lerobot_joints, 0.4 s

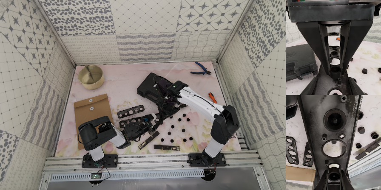R joints 41 99 85 -74 -15 96, 218 -59 140, -15 22 -96, -82 -57 -1, 20. L joints -61 99 17 76 -5 3, 205 -32 123, 56 -83 -9, -83 -56 -4, 49. Camera -139 38 977, 51 2 -86, -1 -100 -2
{"right_j1.pos": 41.3, "right_j2.pos": 98.8, "right_j3.pos": 85.5, "right_j4.pos": -73.7, "right_j5.pos": -14.5, "right_j6.pos": 96.3, "right_grip.pos": 22, "left_j1.pos": -61.1, "left_j2.pos": 98.8, "left_j3.pos": 17.4, "left_j4.pos": 76.5, "left_j5.pos": -5.0, "left_j6.pos": 3.5, "left_grip.pos": 53}

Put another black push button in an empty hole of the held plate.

{"right_j1.pos": 41.3, "right_j2.pos": 99.1, "right_j3.pos": 85.7, "right_j4.pos": -73.9, "right_j5.pos": -12.1, "right_j6.pos": 96.2, "right_grip.pos": 17, "left_j1.pos": -61.4, "left_j2.pos": 98.8, "left_j3.pos": 17.6, "left_j4.pos": 76.5, "left_j5.pos": -5.6, "left_j6.pos": 3.4, "left_grip.pos": 27}
